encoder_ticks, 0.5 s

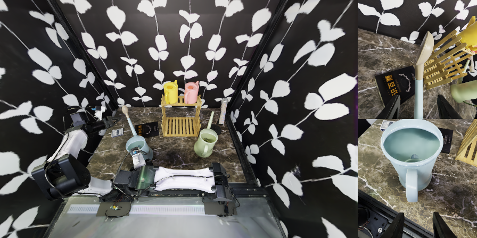R joints 89 108 102 -59 37 52, 121 127 212, 62 31 -73, 44 -90 0, 41. L joints 28 88 69 -26 60 0, 395 350 244, 72 -60 -35, -31 -72 62, 50. Camera -55 -58 799, 64 -1 -77, 0 -100 1
3059,3275,3203,1377,2471,2643,41,2361,3048,2831,1749,2733,2047,50

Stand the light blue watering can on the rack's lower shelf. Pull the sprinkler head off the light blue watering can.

3063,3289,3215,1395,2477,2628,42,2361,3048,2831,1749,2733,2047,50
